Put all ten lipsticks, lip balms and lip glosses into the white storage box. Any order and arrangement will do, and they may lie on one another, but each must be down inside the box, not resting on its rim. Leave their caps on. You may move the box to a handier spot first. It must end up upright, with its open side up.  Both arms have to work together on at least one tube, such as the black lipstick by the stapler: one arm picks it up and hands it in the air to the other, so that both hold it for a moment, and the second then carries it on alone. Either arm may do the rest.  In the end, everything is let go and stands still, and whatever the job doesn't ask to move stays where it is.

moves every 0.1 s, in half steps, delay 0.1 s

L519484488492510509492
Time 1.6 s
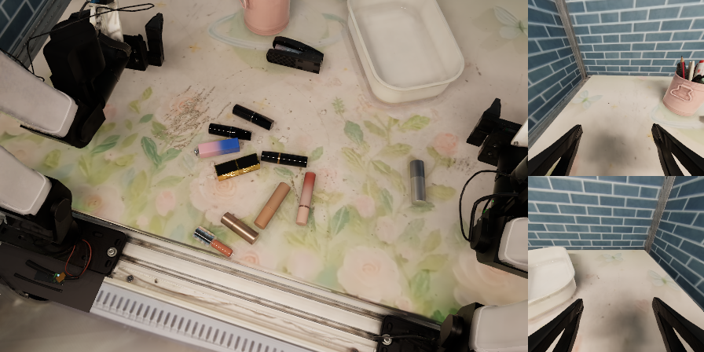C566 R599649344539519590592492462093 L441648390515518597599503484092

L539468476487522519492
L565468460474542539486
L589486448461562558491
L594536438445574575487
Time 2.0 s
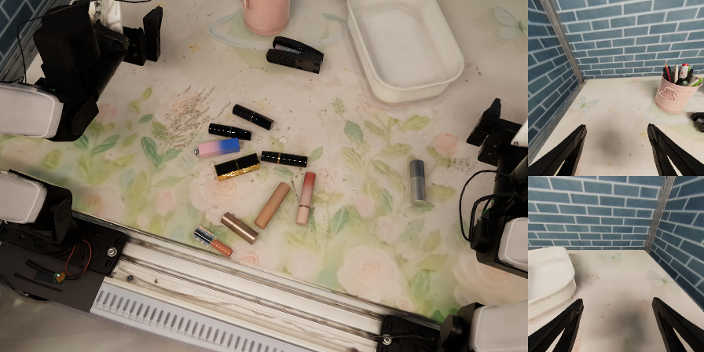C566 R599649344539519590592492462093 L446639387523521595596510474078

L589574427435582584491
L580588419434588587487
L575582415437594584491
L572574412441598576487
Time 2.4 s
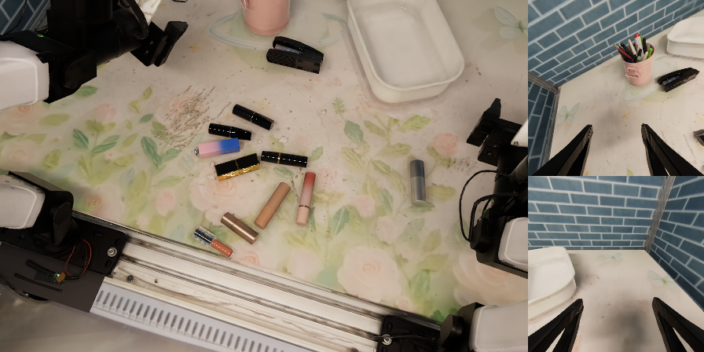C566 R599649344539519590592492462093 L460641382541554574572531438062

L569566408444602571491
L567562405446606562487
L565554403448610557491
L567556396448612549492
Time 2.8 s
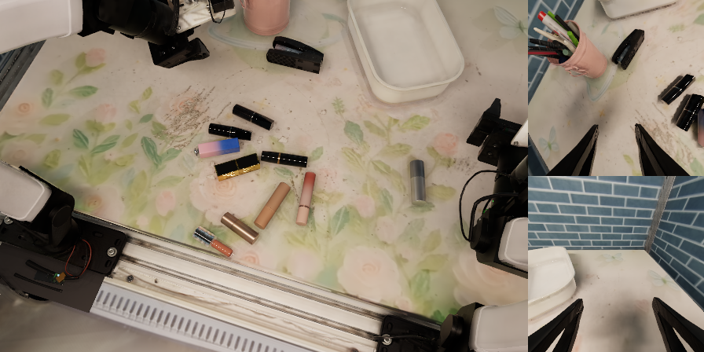C566 R599649344539519590592492462093 L473649374543583536522528407046

L570558391446612543500
L563562396455592532500
L552564403465572521500
L523540424476544511500
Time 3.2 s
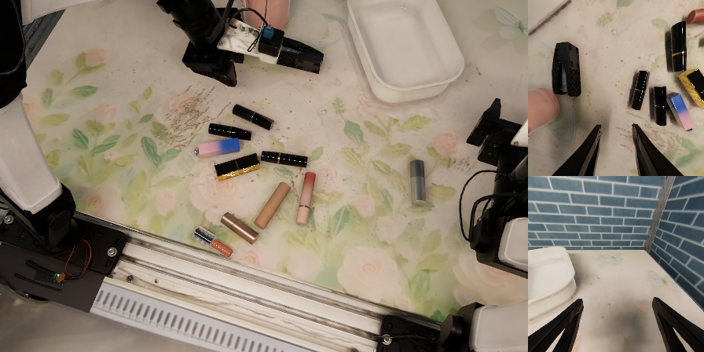C566 R599649344539519590592492462093 L485657366534594501474510404040

L506514452483524505500
L501496477489512499500
L501492483491506498500
L501494483491504498500
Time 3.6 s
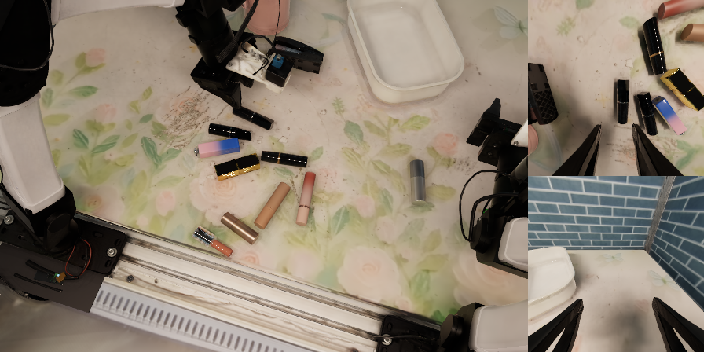C566 R599649344539519590592492462093 L488663359528595489457502410040

L501494483489504499500
L500494485491502498500
L502496491494502500500
L500502492
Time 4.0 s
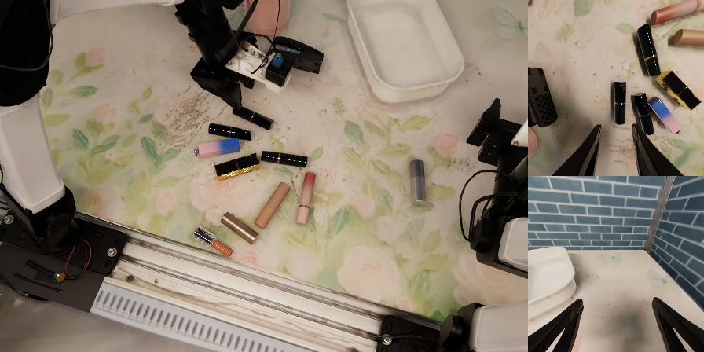C566 R599649344539519590592492462093 L489662357528595486455500411040

L499502496
hold
hold
hold
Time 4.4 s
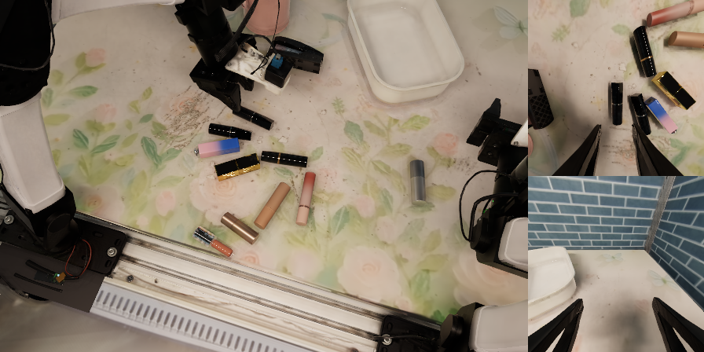C566 R599649344539519590592492462093 L488662356528595484455498411040

hold
L501506502
L498512501
L496518501
L496518501
L495524497
L495526497
L493530496
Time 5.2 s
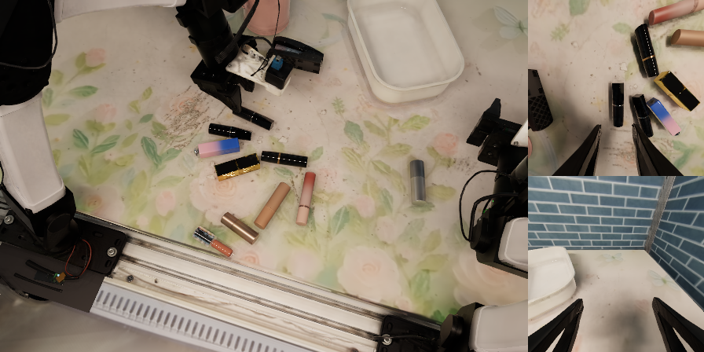C566 R599649344539519590592492462093 L489663357528595485455499411040

L493526498
L495526497
L496526499
L496528499
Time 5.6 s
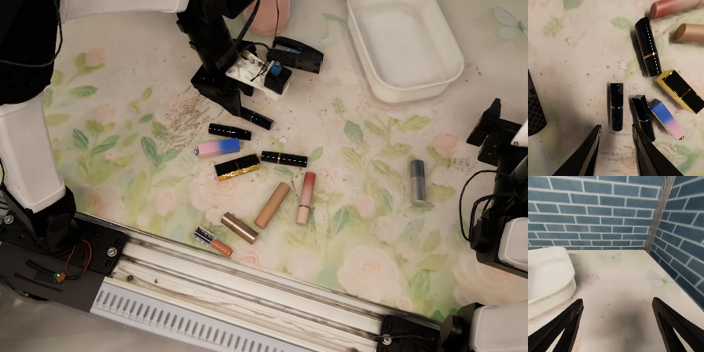C566 R599649344539519590592492462093 L488666356528595484455499411040

L495526497
L496526499
L496526499
L496528499
